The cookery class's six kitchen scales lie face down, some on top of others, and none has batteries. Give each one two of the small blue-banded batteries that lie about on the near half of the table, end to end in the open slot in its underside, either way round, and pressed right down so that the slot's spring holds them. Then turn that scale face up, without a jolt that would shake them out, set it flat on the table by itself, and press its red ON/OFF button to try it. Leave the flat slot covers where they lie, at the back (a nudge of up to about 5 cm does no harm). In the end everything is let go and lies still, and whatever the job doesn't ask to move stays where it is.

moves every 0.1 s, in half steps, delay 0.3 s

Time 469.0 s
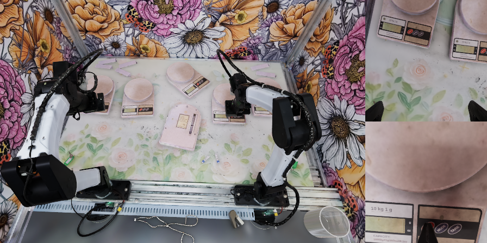C560 R559703377500597523600499501000 L412663362494591540599500515093

R500514496496500500500
R500514494
R500514494
R500512494
R500514494
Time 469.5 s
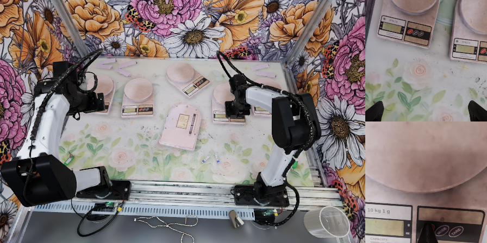C560 R559704377500597523600499501000 L412663362494591540599500515093

R500514494
R500512494
R500512494
R500512494
R500490498498500500500
R500468502
R500444502
R500422504
R487416483500516502514
R474414457498532504508
R462426432498540504509
R452438425498542504500
R455452420498544502500
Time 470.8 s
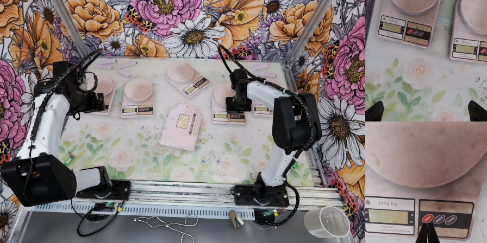C560 R559697376501598520600499499006 L412663362494591540599500515093

R477470439498538500500
R480480437496538498507
R476482433498540498507
R465480420498542498500
R477476439502534500500
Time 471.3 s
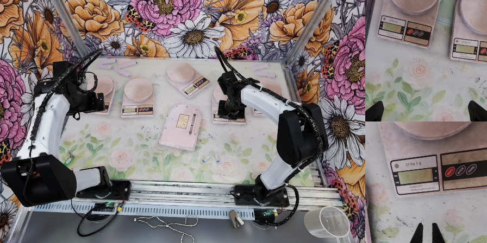C560 R549690364502599516598501481013 L412663362494591540599500515093

R479478443502538500507
R479484439500542500507
R470488424500544498500
R479486441500534500500
R481488443502538500506
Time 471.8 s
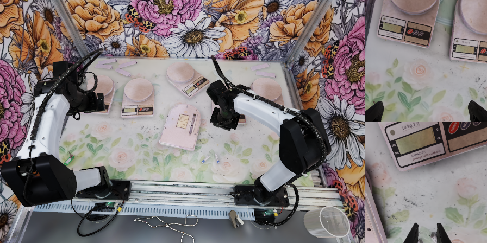C560 R542690352505599512593500464022 L412663362494591540599500515093

R479490441502540500506
R468496424500542500500
R479492441502534500500
R483498445500538500500
R483504447500540502500
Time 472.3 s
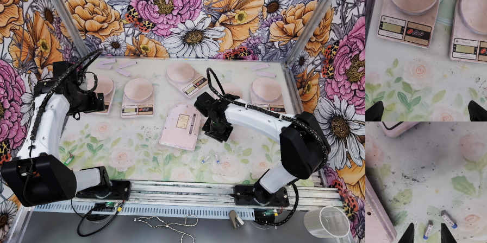C560 R533692340506599509585499448029 L412663362494591540599500515093

R477508443500538502500
R477508445498534502500
R486502467500528502500
R495510480500520502500
R501518490500514500500
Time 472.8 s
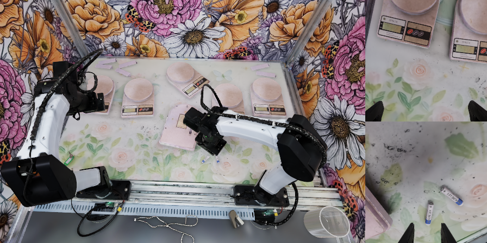C560 R528694329508599506576498435029 L412663362494591540599500515093

R503522490500508498500
R499520490
R498516492
R498514492
R500514494
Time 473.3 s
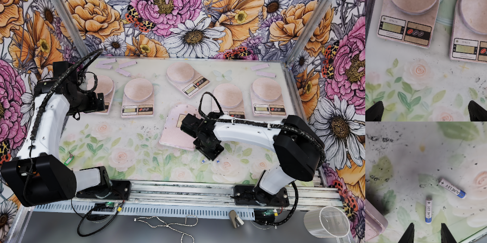C560 R526698326508600505570498428029 L412663362494591540599500515093

R500512492
R502508494
R502502494
R502498494
R504496494
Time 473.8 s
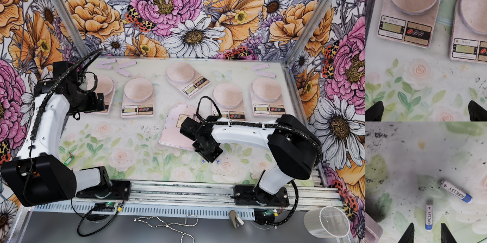C560 R526702326508600506569499428029 L412663362494591540599500515093

R506496492
R506496494
R506496494
R506496496
R506496498
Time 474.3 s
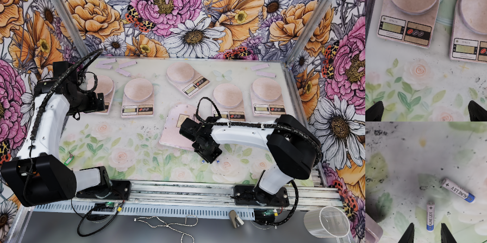C560 R525702326507600506569499428029 L412663362494591540599500515093

R504498500
hold
hold
R498496502
R498496502
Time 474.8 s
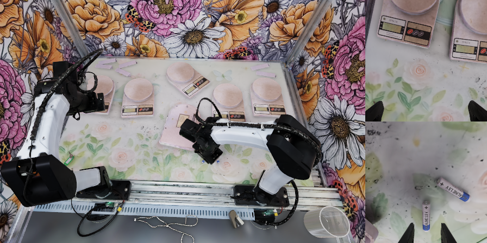C560 R526703325509599505568498427029 L412663362494591540599500515093

R498496502
R498498502
R500498502
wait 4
R494516502
R488532503
R488540503
R492546502
R494540504
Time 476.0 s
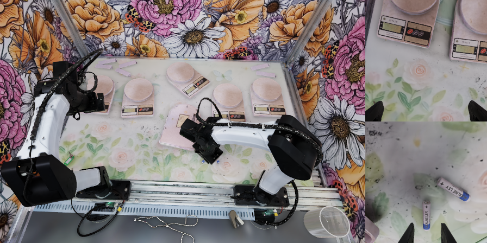C560 R526702325508600506569499427029 L412663362494591540599500515093

R494532504
R496524502
R500522500498502498500
R500518498
R500516498
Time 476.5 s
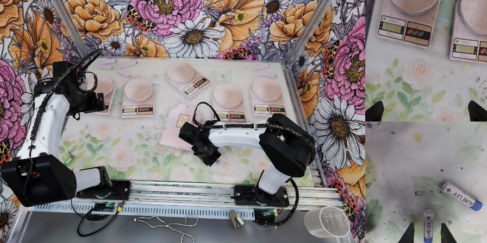C560 R525708325508600506569499427029 L412663362494591540599500515093

R500514498
R500514500
R500514500
R500516498
R500512498498502498471
R500508498498500500471
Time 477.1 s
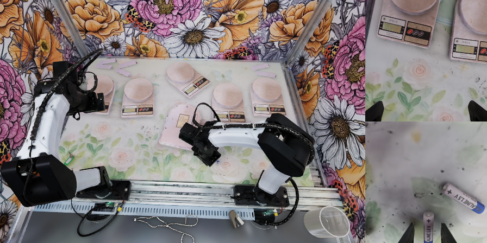C560 R525709325508600506568499427029 L412663362494591540599500515093

R506506496496500498489
R506504494496500496491
R504484496498500498491
R502464498498500498491
R502444498
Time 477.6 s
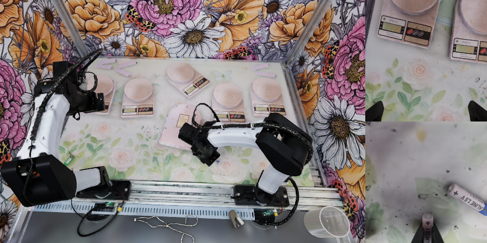C560 R524709326507600507568500427009 L412663362494591540599500515093

R496424502
R495414510510486499491
R497412514518474495491
R493410548523462489491
R487406583525454485491
R484418603525456485491
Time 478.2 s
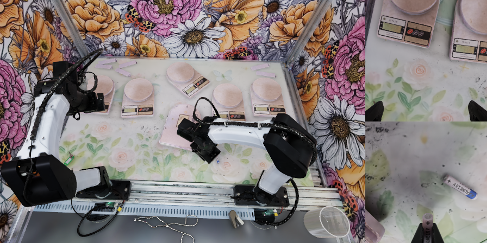C560 R524701326509599507569499428009 L412663362494591540599500515093

R490444605521460483491
R497466594519462481491
R500476566513470485491
R490474573515470489491
R483476583517470489491
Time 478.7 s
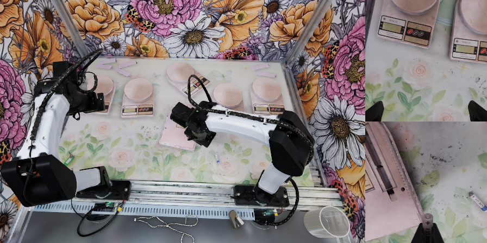C560 R519688341511597523584503445009 L412663362494591540599500515093

R476478602520468491491
R479480581518474493491
R478490575520472495491
R478496571520472495491
R474502576520474495491
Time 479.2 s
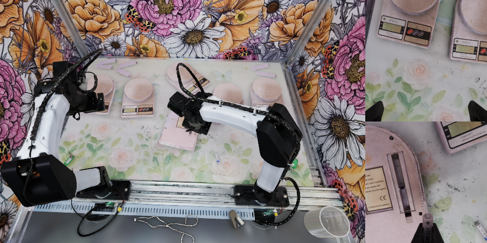C560 R517687355515594531592498461009 L412663362494591540599500515093

R476504573518478497491
R476496565518480499491
R479492547516486503491
R482492533514490503491
R485496521512494503491
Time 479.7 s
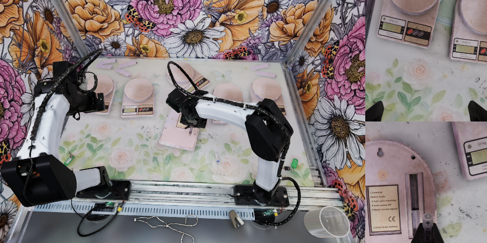C560 R515692362515592536596495472009 L412663362494591540599500515093

R491504515510496501491
R494508508508498502491
R492508506506498502491
R490506507506498502491
R490502509506498502491
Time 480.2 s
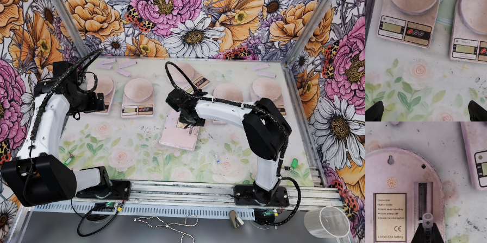C560 R514693365513590541597497476009 L412663362494591540599500515093

R491498511506498502491
R493494510506500502491
R493494510506500502491
R493494510506500502491
R493494510506500502491
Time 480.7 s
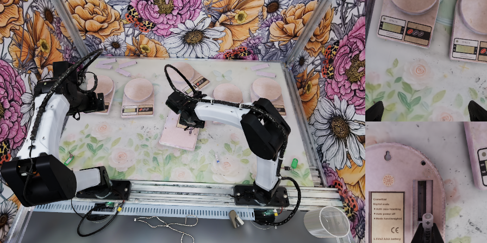C560 R514695364513590541597496477009 L412663362494591540599500515093

R493494510506500504491
R494494508
R496494506
R500496502
hold
hold
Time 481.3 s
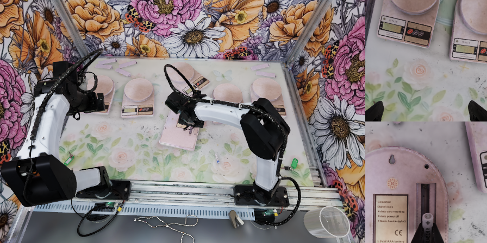C560 R513695366512590543597498476009 L412663362494591540599500515093

hold
R498512492
R493522486
R491522486
R491522488
R494522492
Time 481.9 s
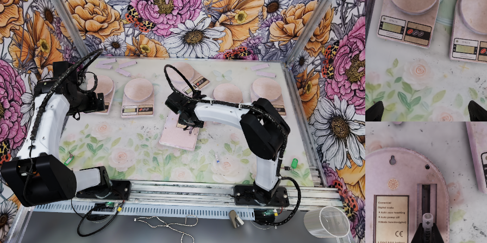C560 R513695365512589543597498477009 L412663362494591540599500515093

R498520494
R496518492
R496516492
R497516488
R497514486
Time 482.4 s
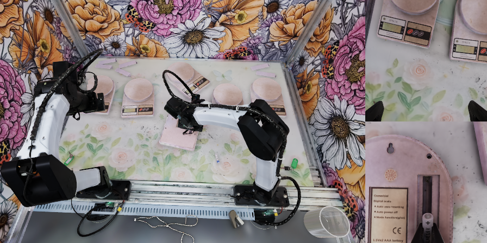C560 R512698363511589544597499477009 L412663362494591540599500515093

R497512486
R497510486
R499508488
R499508490
R500504492
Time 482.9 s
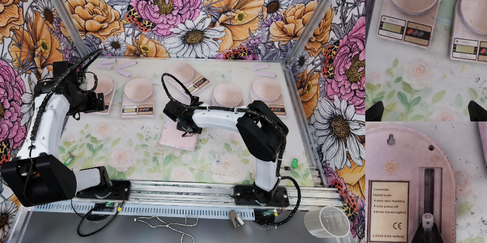C560 R511699361511589544597499477009 L412663362494591540599500515093

R502504496
R502504496
R502504496
R502504496
R500502496
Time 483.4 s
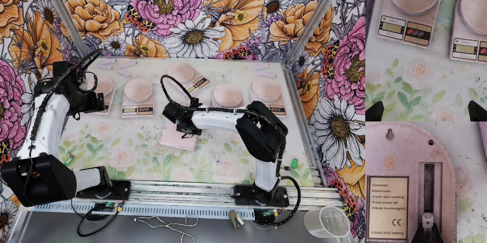C560 R511700360512589544597499477009 L412663362494591540599500515093

hold
hold
hold
hold
R500500500498500498514
R502500498498500498507
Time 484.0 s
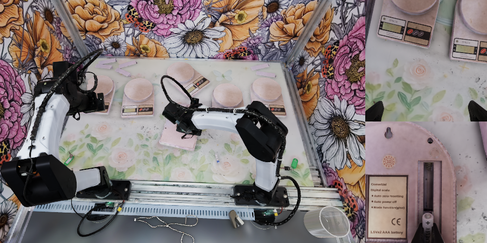C560 R511700360512589544597499476009 L412663362494591540599500515093

R500480500498500498505
R498462500
R498440500
R498428500
R507432490492492502500
R517438477484482505500
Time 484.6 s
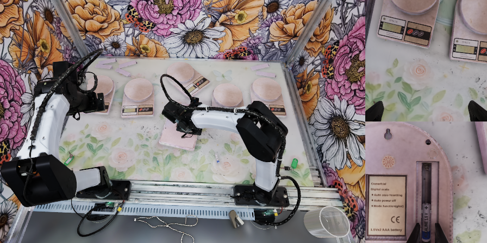C560 R511698360514589543597497476017 L412663362494591540599500515093

R535452454480476505506
R547464437476474507506
R552478431476474505500
R552490429476476505500
R550498427476476505500
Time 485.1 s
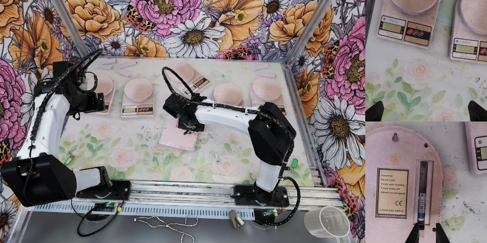C560 R513690356511592538598495482020 L412663362494591540599500515093

R554502423476476505500
R539498442482480505500
R537502444482480507507
R539510440482480507507
R548516429478478507500
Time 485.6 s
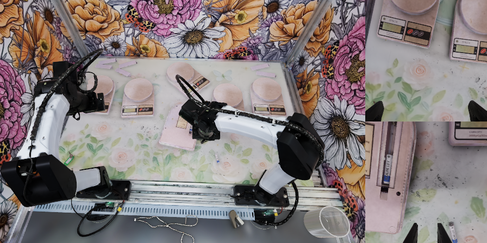C560 R525689342508596527600494495022 L412663362494591540599500515093

R535508444482482509500
R524516457482482509500
R516528465484482509500
R516534465482482507500
R509528473486482509500
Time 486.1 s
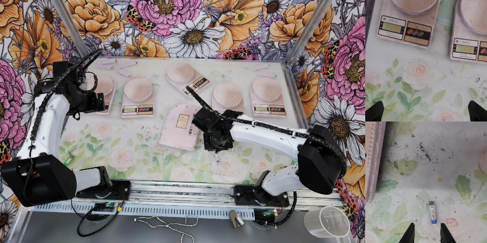C560 R534692332505598518600494505028 L412663362494591540599500515093

R499518482491484513500
R493510488495488512500
R492508494497492512500
R488508499499494512500
R490512499499496512500
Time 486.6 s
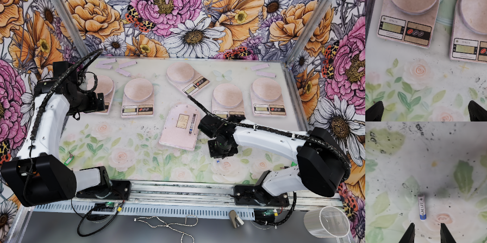C560 R539698326506599509599493513028 L412663362494591540599500515093

R490514499499496510500
R490516499499496510500
R490514501498496508500
R492510498498498508500
R492506498496498508500
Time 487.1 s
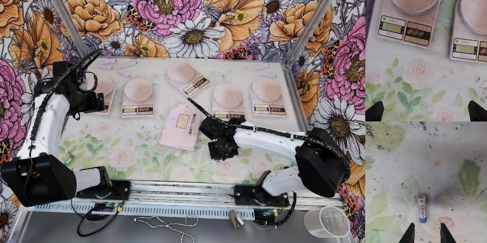C560 R539701326504600509599495515028 L412663362494591540599500515093

R492502498496498508500
R494502498496498506500
R494502496496496506500
R494502496498498506500
R496502496
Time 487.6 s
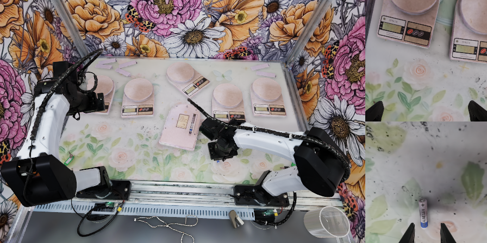C560 R539702326503600509599496515028 L412663362494591540599500515093

hold
R498496502
R498496502
R500496502
R500496502
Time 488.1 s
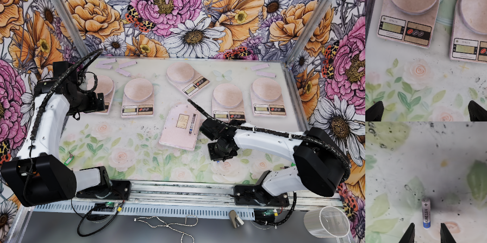C560 R538703325500600507599499516028 L412663362494591540599500515093

hold
hold
hold
hold
R498516502500494498500
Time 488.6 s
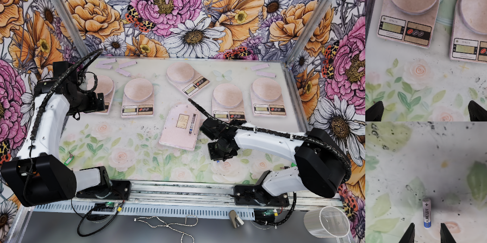C560 R538702325499600508599499516028 L412663362494591540599500515093

R494532506500490498500
R494540504500492498500
R496542504498494498500
R496532504
R494526504
R498520500
